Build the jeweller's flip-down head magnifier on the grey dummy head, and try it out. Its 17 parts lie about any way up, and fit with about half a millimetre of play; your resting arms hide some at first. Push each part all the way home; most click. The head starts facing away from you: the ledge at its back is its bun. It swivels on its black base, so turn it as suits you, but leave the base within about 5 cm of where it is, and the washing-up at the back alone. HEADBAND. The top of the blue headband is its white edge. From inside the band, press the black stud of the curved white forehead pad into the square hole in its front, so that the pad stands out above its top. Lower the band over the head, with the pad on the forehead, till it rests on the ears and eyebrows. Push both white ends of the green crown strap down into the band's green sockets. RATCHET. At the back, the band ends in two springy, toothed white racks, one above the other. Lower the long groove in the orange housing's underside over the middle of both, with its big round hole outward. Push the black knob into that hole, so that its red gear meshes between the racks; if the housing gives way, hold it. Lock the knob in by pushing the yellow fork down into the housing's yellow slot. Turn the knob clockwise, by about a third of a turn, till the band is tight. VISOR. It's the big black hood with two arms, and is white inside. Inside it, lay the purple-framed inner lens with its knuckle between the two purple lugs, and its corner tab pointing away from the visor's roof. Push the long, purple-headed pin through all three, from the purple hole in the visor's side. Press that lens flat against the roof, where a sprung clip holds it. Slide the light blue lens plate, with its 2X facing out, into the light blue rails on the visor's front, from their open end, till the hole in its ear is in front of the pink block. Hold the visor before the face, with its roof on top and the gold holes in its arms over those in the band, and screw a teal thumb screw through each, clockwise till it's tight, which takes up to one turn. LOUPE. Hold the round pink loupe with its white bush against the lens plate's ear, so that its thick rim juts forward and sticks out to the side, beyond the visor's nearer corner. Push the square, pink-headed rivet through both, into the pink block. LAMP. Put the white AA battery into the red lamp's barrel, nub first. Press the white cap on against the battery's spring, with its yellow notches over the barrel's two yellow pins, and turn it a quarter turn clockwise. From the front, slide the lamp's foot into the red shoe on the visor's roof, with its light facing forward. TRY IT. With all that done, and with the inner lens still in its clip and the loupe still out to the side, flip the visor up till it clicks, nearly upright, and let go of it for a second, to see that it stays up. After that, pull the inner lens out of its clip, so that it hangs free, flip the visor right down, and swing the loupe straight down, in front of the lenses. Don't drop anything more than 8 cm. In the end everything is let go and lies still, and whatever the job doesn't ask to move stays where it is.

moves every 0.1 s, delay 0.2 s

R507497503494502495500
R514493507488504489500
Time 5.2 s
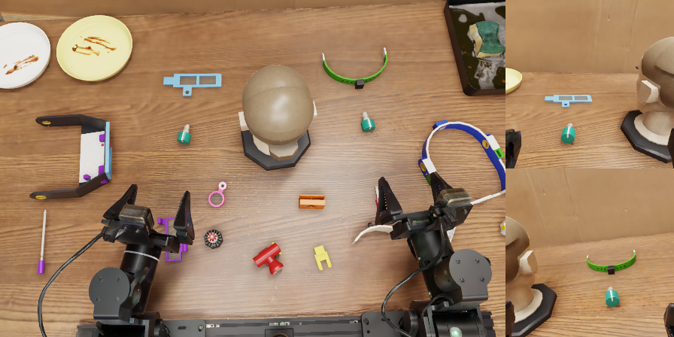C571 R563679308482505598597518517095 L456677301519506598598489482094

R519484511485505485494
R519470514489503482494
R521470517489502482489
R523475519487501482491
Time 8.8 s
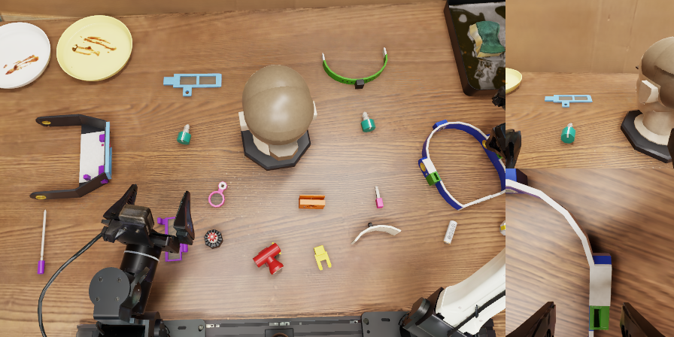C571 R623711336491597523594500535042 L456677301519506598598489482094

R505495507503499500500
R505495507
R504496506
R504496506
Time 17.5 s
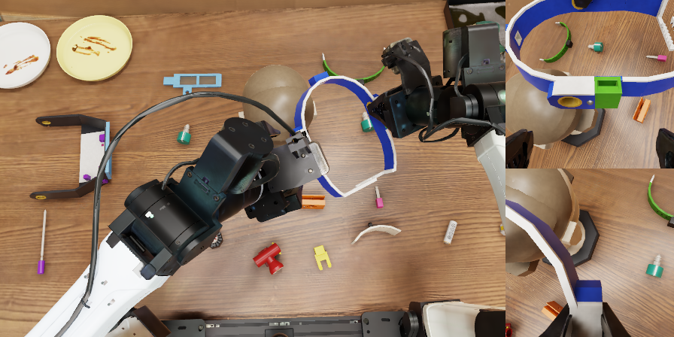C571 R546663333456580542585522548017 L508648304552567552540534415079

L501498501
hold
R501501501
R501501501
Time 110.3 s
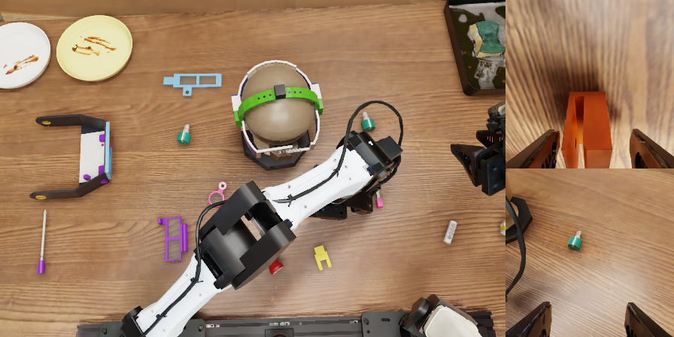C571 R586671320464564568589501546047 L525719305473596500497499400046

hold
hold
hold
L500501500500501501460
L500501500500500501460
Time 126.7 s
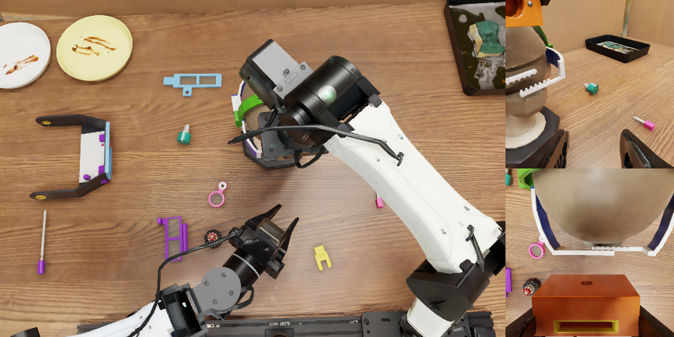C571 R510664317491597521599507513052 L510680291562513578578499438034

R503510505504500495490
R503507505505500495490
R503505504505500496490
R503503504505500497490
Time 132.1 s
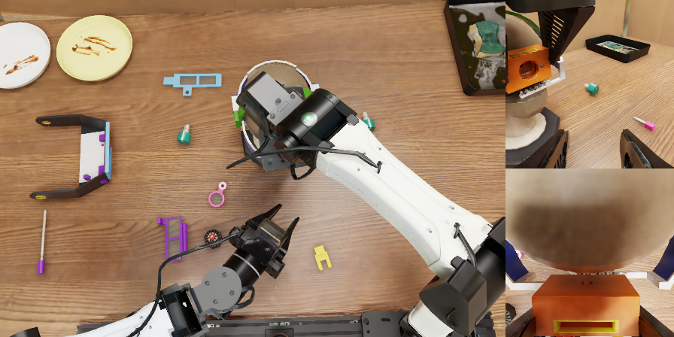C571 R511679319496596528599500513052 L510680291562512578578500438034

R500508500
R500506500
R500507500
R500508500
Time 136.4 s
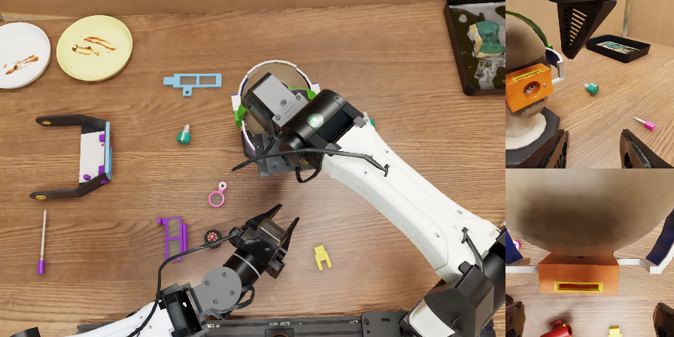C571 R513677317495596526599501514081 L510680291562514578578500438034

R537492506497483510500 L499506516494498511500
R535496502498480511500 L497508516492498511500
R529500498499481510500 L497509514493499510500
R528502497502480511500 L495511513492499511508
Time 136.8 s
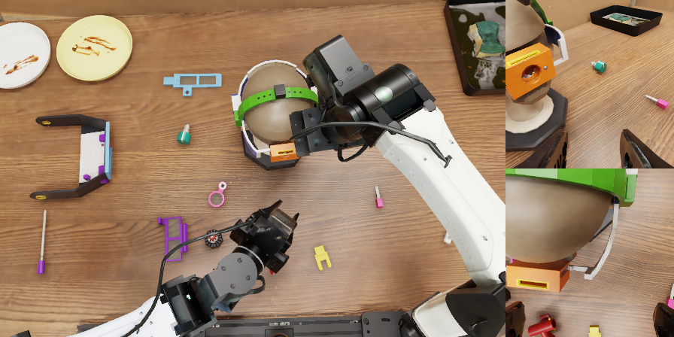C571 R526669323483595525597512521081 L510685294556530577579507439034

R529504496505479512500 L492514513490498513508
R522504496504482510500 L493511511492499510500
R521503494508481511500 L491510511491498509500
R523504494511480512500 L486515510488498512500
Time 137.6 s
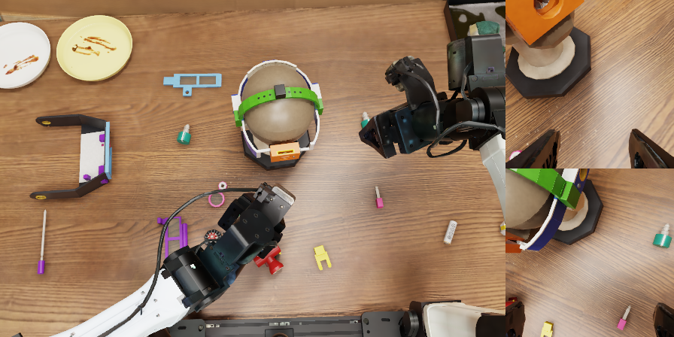C571 R549667325459585532585524546081 L503695300538563568579516441045

R519509488522483506500 L478517500482496510505
R518510487523484505500 L477517498482496509500
R516512486524486504500 L476516495481496508506
R515512485525487503500 L476515493480495507500
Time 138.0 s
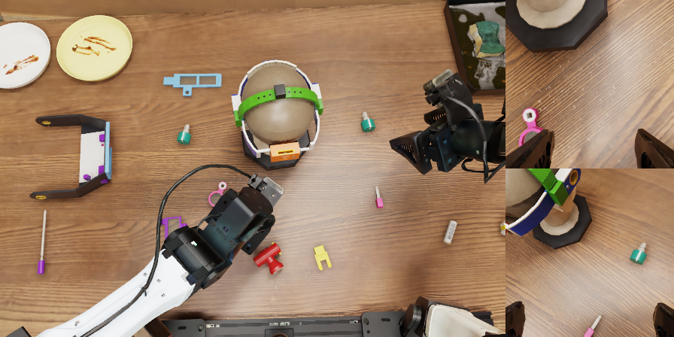C571 R561667324449573545578517560081 L494701299524581554579516441053

R505509488517489503500 L477514490480495506500
R496506492509491503500 L478513489480495506500
R492505496504494503500 L487509493486497503500
R494507496501496503500 L489508493488497502500
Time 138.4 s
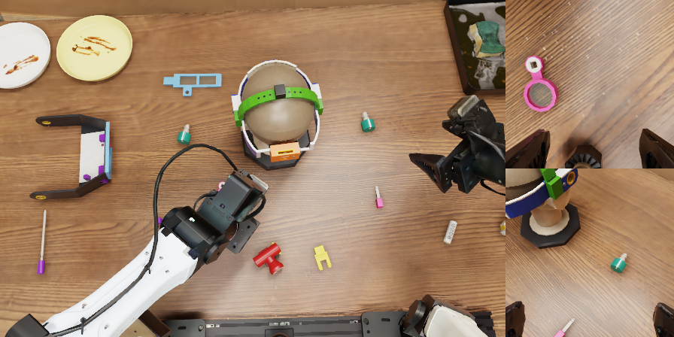C571 R569669320444560557572501570081 L484706295509594532582511444058

R495508496500498504500 L488507491487496502500
R496508496499498504500 L486508490486495502500
R497506497499499503500 L492506495491497501500
R498503499 L494505496492497500500
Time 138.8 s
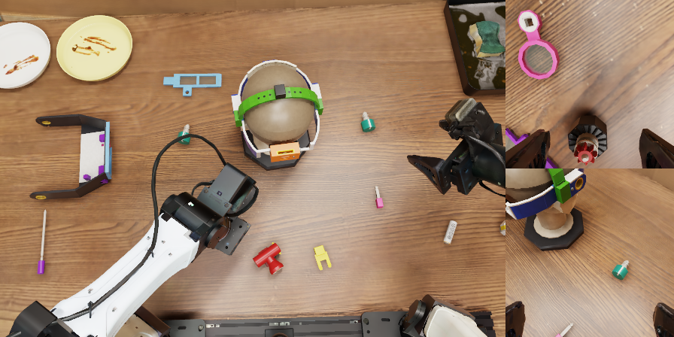C571 R568669320442558557569498572081 L480708292504598519584507446058

R499503499 L493504495492497500500
R500502500 L492505494492497501500
L493505494492497501500
L493505494492497500500
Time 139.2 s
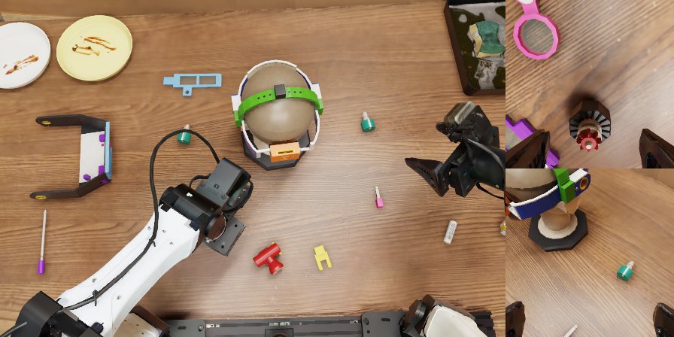C571 R567670319440557556568500573081 L477710290501600509586504448058

L493505494492497500500
L494504495493498500500
L496503498495499500500
L498502499
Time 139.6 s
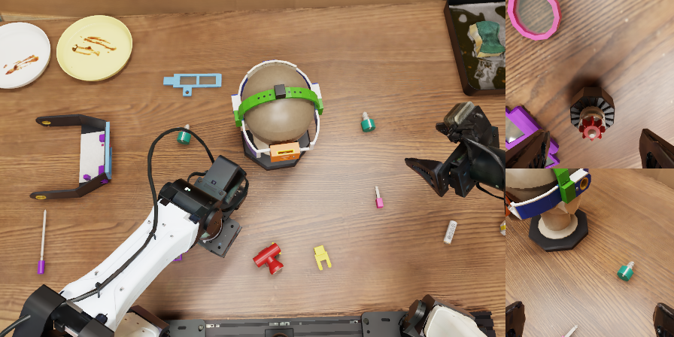C571 R567670319440557556568500573081 L475711288500600502587501451058

L498502499
L498502499
L498502499
L499502500
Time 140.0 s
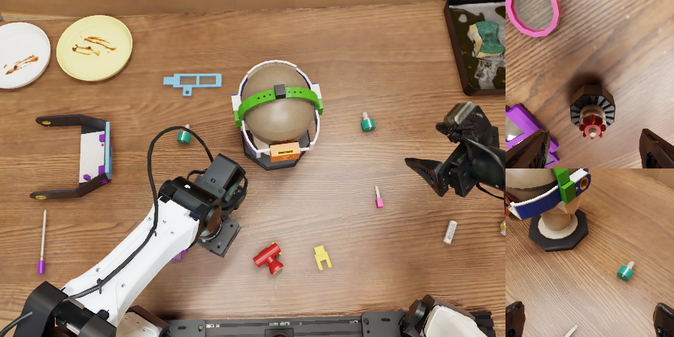C571 R567670319440557556568500573081 L474711288500600500587501451058

hold
hold
hold
hold
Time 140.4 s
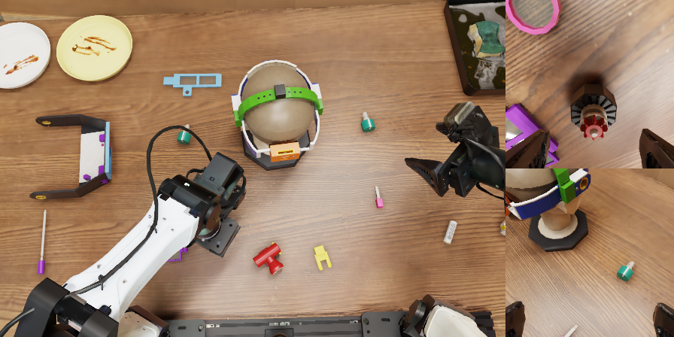C571 R567670319440557556568500573081 L474711288500600499587500451058

L500509500
L499516499501500500500
L498521497
L495523491
L494521490498501502500
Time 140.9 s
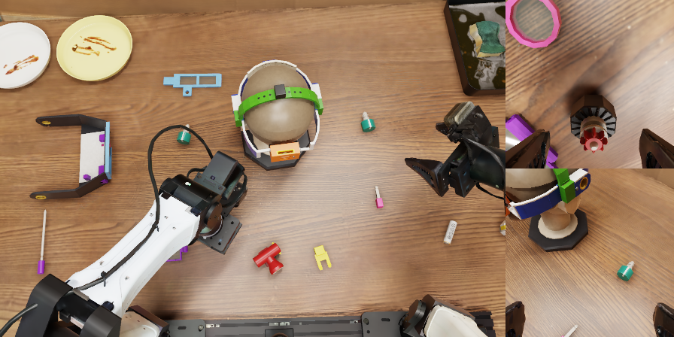C571 R567670319440557556568500573081 L475713289501600501587499451058

L494518491
L494517491
L494517491498501502500
L494516491498500502500
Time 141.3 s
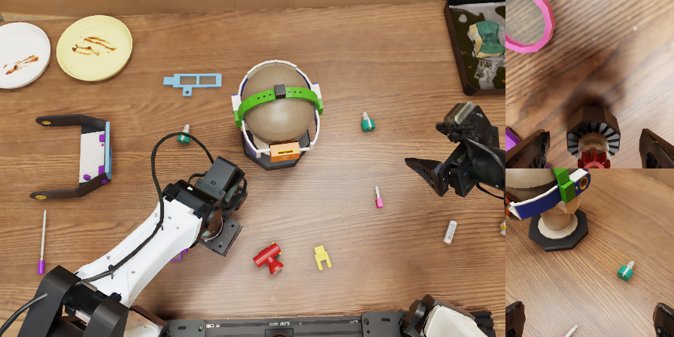C571 R567670319440557556568500573081 L475717289502600501587499451058

L494516491498500502500
L494513492
L494510491498500502500
L494508492
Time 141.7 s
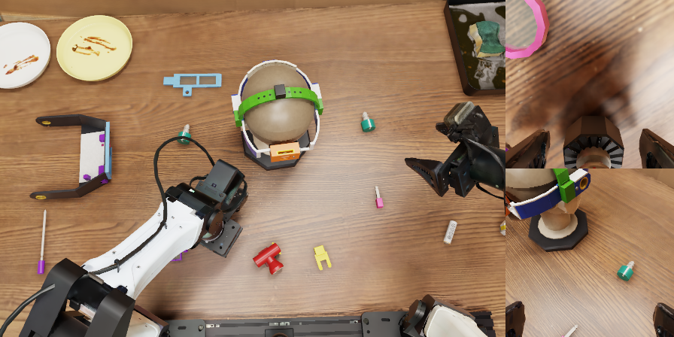C571 R567670319440557556568500573081 L475720289502600501587499450058

L495507492
L495507492
L495507492
L496505494
L497503497
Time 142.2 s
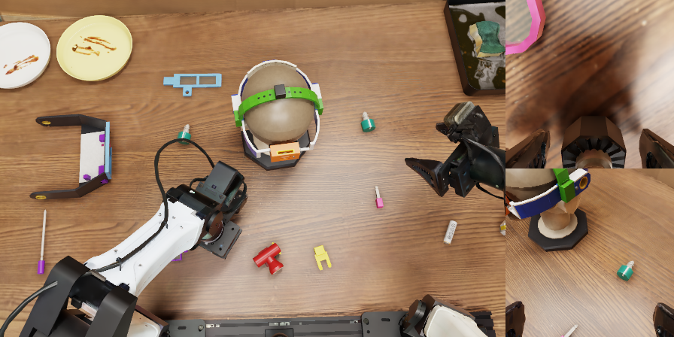C571 R567670319440557556568500573081 L474721288501600500587499450058

L498501499
hold
hold
hold
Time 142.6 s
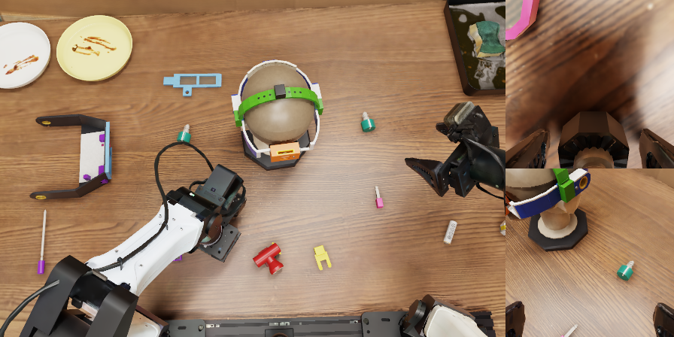C571 R567670319440557556568500573081 L474722287501600499587499450058

L500500499
hold
L500500499500500500460
L500500499500500500460
L500500499500500500463
L500500499500500500465
L500500499500500500465
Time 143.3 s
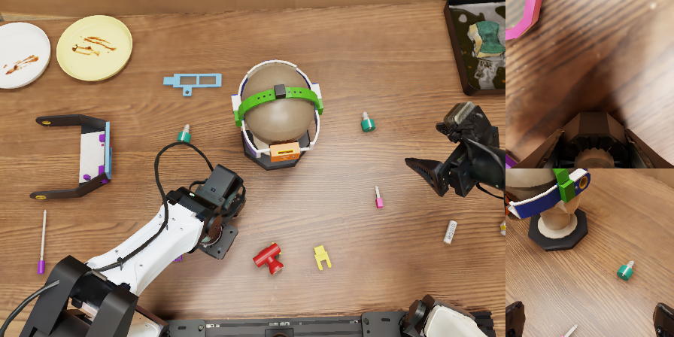C571 R567670319440557556568500573081 L474722287500600500587500450036

L500500499500500500465
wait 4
R486499495504496499500 L504485501500499498490
R471498490509492497500 L507470502500499496490
R465496486510490497500 L510462506502498494490
R461492482512489497492 L524459517506497486490
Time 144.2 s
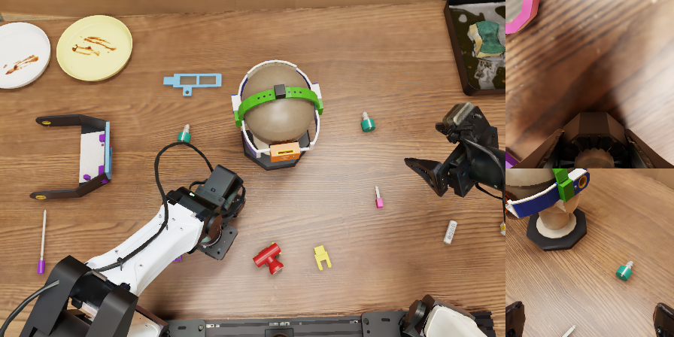C571 R566671319440556556567498574081 L473722285499600497587500450036

R461494481513489497492 L530462518506495481490
R465496481510490498500 L528468513504495482490
R466496479510490499493 L530467511503495480490
R466498477512489500493 L532465511502495478490
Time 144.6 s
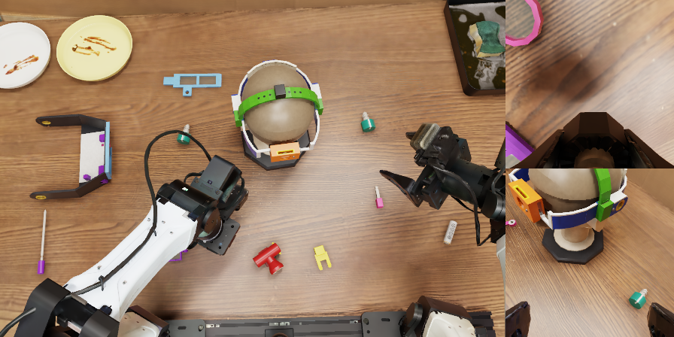C571 R554670314435551556557484581074 L477712288509600500587492451036

R470499478510490500500 L530467511502496480490
R470499476510490501492 L531464511503496479490
R469499474512489501492 L533462511503496477490
R474500476510491501500 L529465511503497479490
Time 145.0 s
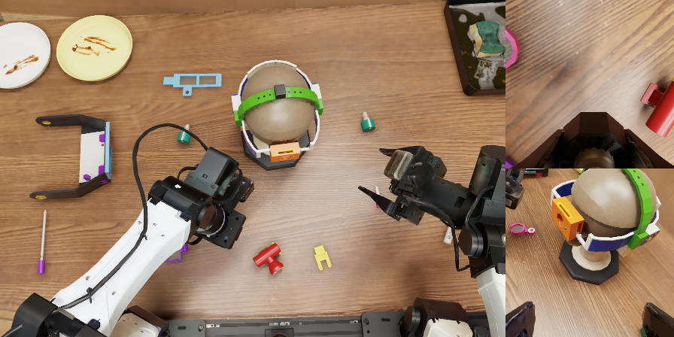C571 R544670308429544555547473584068 L483707289523597501587480454036

R476500475510490502494 L530462511503498478490
R474501473511489503494 L531461510503498476490
R479502476509490502500 L527463509503499479490
R479502474509490503500 L528461507503500478490
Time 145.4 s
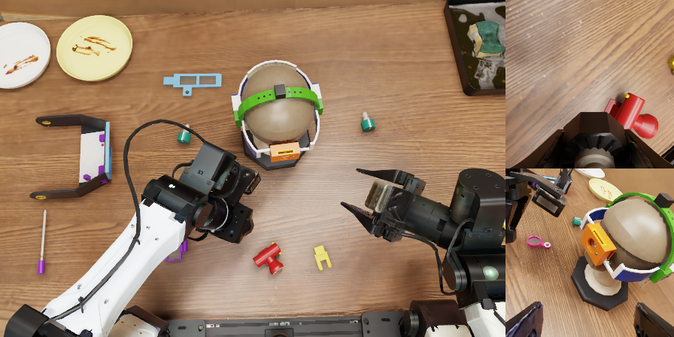C571 R535670301422536551537461584058 L490701291539592502583466456036

R478502471512488504500 L529459507503500475490
R482503475508491504500 L524463506502500479490
R477504487505494503500 L522464502501502479490
R468505496504495503500 L523464502501503478490
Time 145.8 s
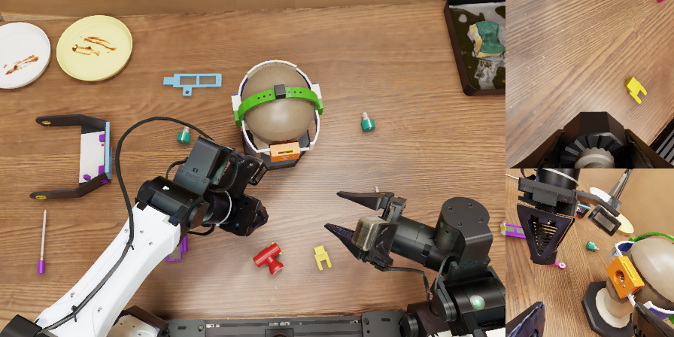C571 R526670290413525543526448581056 L498693294558581506574450455036

R473509500501498502500 L520466502501503480490
R488512504496503500500 L520466497500504478490
R499507506496505499500 L521465496501505476490
R501501504499504500500 L515472493500505481490
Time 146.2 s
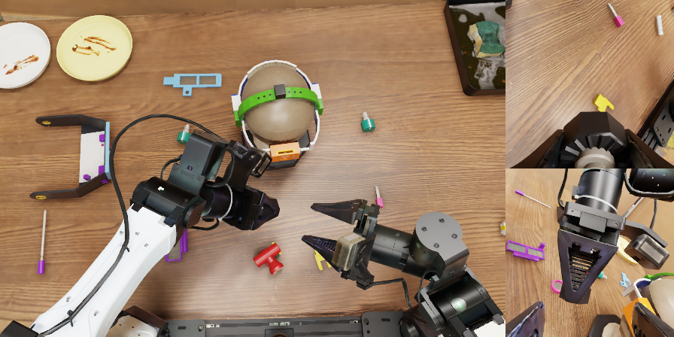C571 R517671286408518535519442579056 L503687296571570506564439453036

R500499502 L512477488497507481490
L512477489499508480490
L510479489499507483490
L509481485498508483490
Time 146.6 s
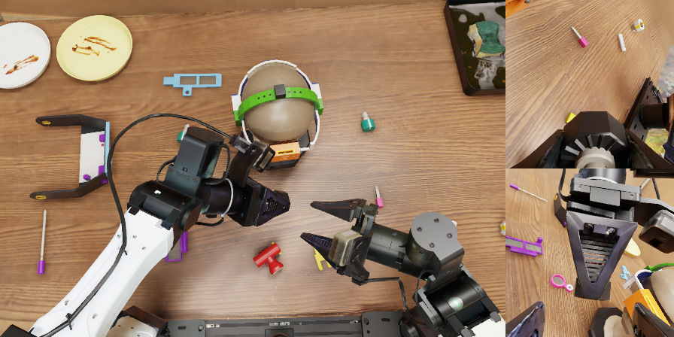C571 R517672288409519538521444580056 L507681296582557506552431449036

L508481485499509482490
L506483485499509483490
L503486483498509485490
L501488483498509486490
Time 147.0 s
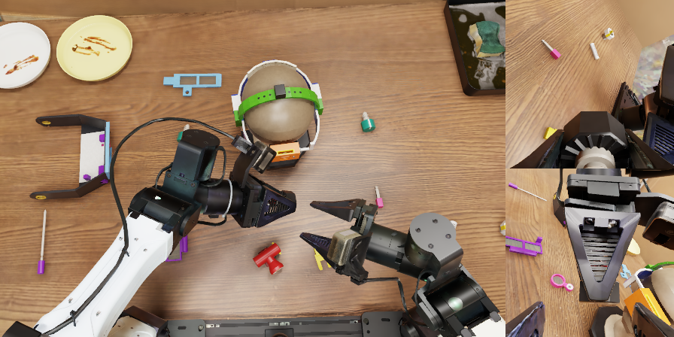C571 R517672288410520538522444580056 L511678295591541501535425444036

L501489482499510487490
L501489483499510487490
L500490486499508490490
L499492489498505494490
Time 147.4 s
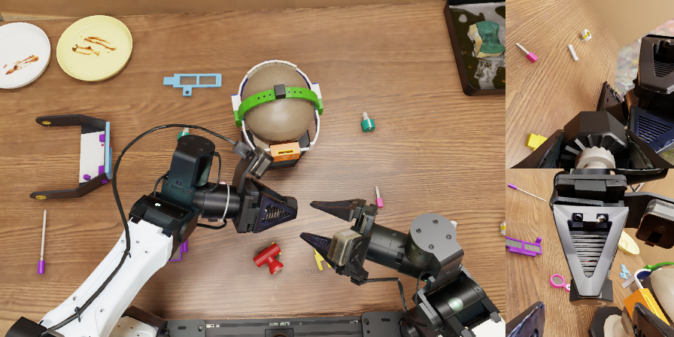C571 R517672288410519539522444580056 L511677292595531496523422442036

L499493492498504496490
L500493494499503497490
L500493495499503497490
L500493496499502497490
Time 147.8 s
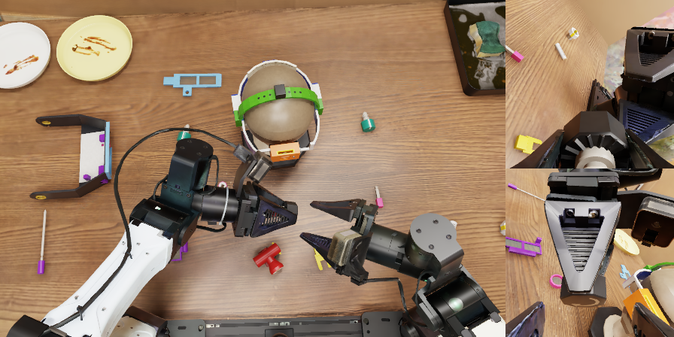C571 R517672288410519539522444580056 L511676290596525491516421441036

L500494497499502497490
L500495498
L499497498
L499498499
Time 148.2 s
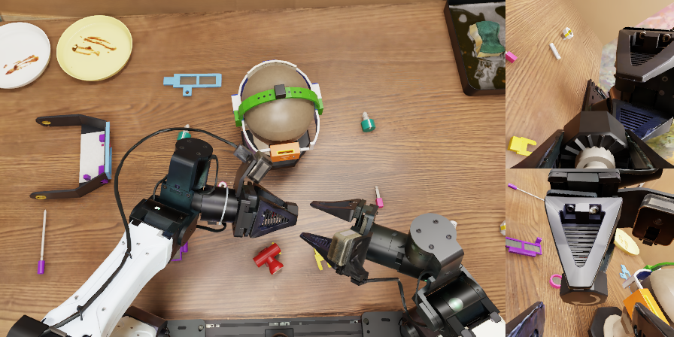C571 R517672288410519539522444580056 L511675289597523489513420441036

hold
hold
hold
hold
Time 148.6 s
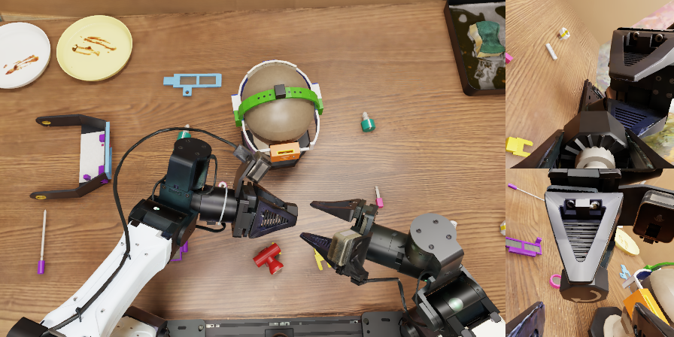C571 R517672288410519539522444580056 L511674289597522489511420441036

R494502502
R489503504
R488508505497501499500
R491513507495502498500
R494511507496503498500
R494510506496503498500
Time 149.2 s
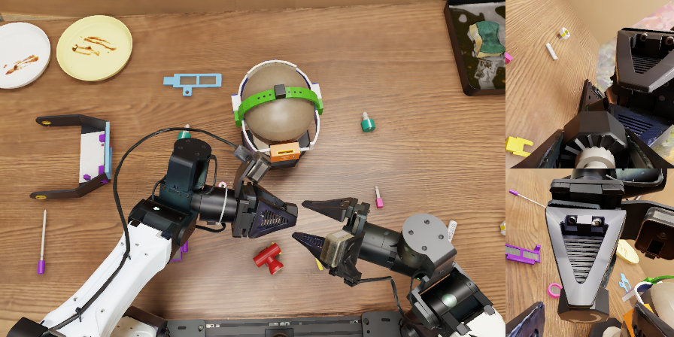C571 R513671288409517537521442579056 L511674289597522489511420441036

R494509505496503499500
R494509506497503499500
R496508506497502499500
R498509504497502499500
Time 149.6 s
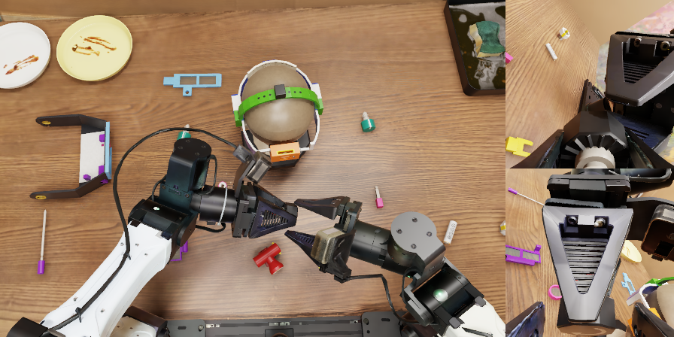C571 R510672289409518537521443579056 L511674289597522489511420441036

R500507503497502499500
R501506502498501499500
R501507501497501499500
R501507501497501499500
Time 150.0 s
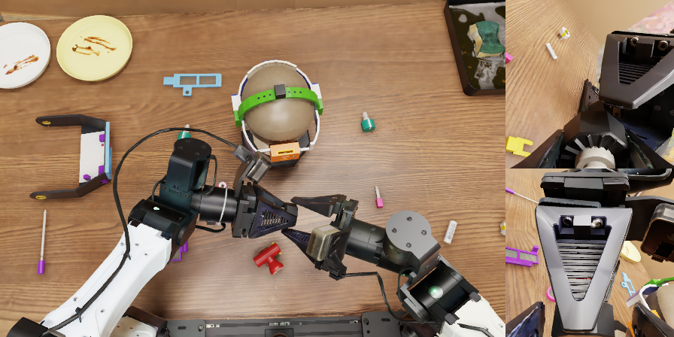C571 R509672290409518538522443579055 L511674289597522489512420442036

R501506501
R501506501
R501505501
R501503500
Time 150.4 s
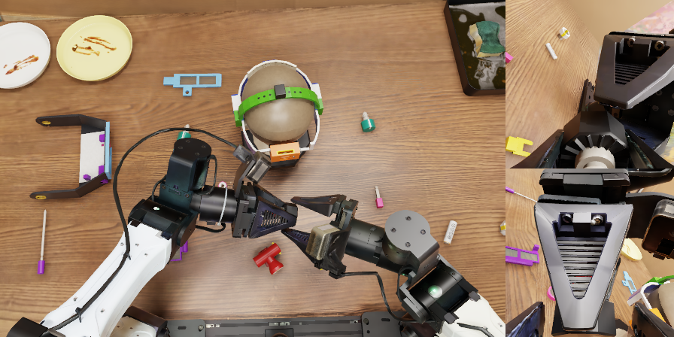C571 R509673290409519538522444580055 L511674289597522489512420442036

hold
hold
hold
hold
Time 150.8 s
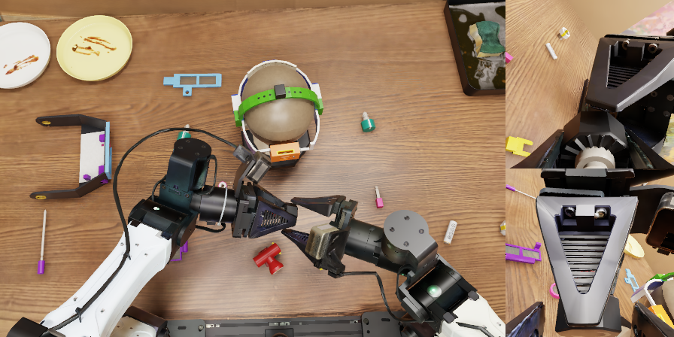C571 R509674290410520538522445581055 L511674289597522489512420442036

R500500500501500500460
R500500500501500500460
R500500500500500499466
R500500500500500500466
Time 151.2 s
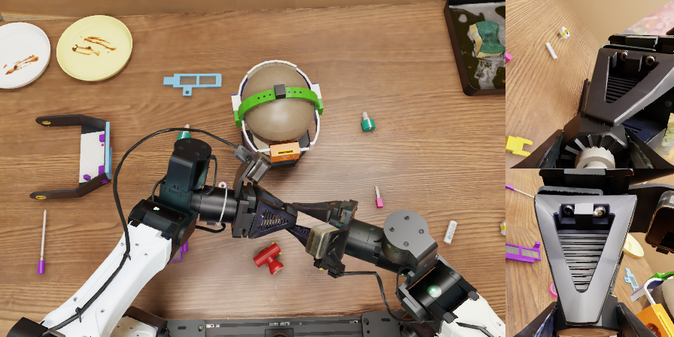C571 R509674290410520538522445581036 L511674289597522489512420442036

R500500500500500500466
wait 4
L501500501501500500515
L501500501501500500515
L500500501501500501513
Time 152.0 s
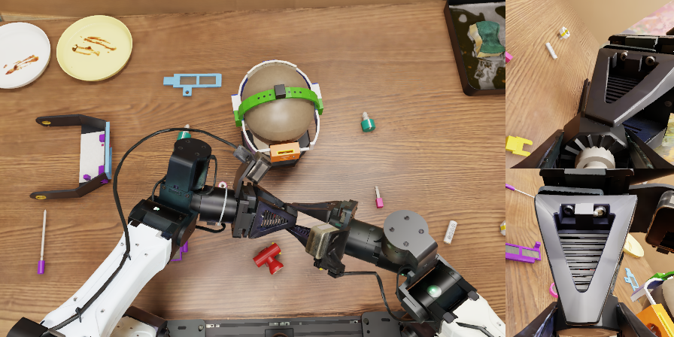C571 R509674290410520538522445581036 L511674289597522489512420442036

hold
hold
L501498501
L495496502
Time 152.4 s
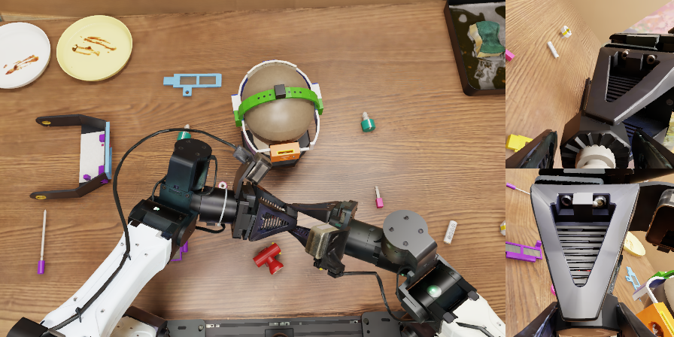C571 R509675290410521538522446581036 L511675289597523489512420441049

L489495502
L486491504
L487487504505501497500
L489487503506502496500
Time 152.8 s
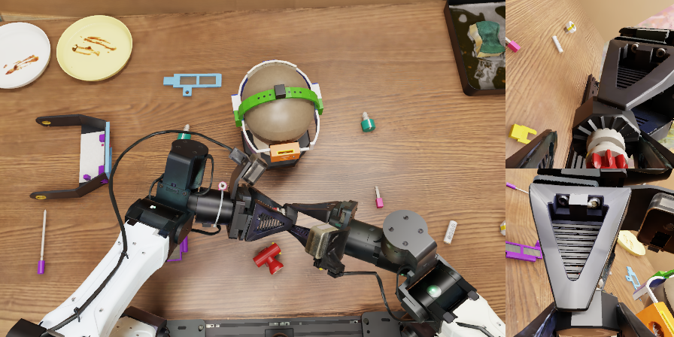C571 R509675290410521538522446581036 L508676288596525489515418445049

L491487502506502496500
L493487501505503496500
L494487501505503496500
L494487502505503496500
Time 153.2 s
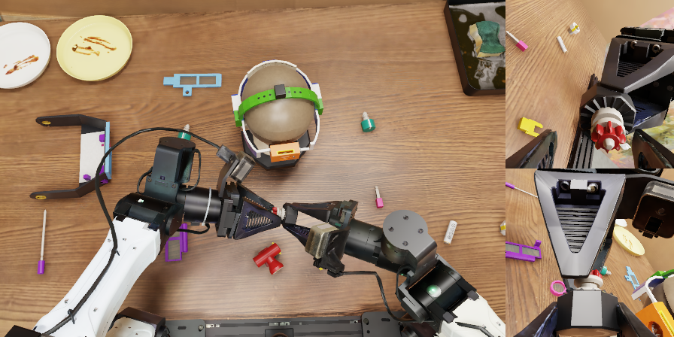C571 R509675290410521539522446581036 L504676289596526491517418445049

L494488502504503496500
L497490502504503496500
L500492503504503496500
L501493502502502496500
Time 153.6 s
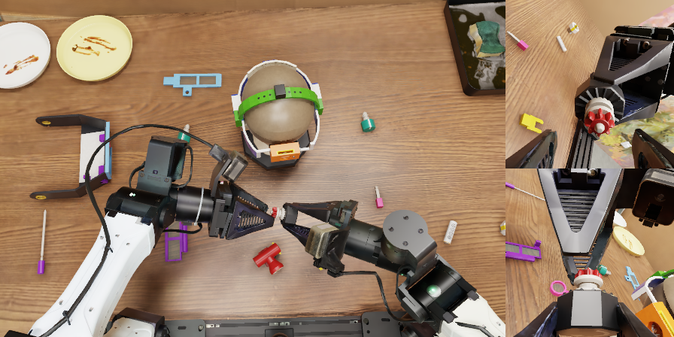C571 R509675290410521539522446581036 L502674289596526491517419444049

L501494502500502496500
L501494501499501497500
L502494501499502497500
L502495501499501497500
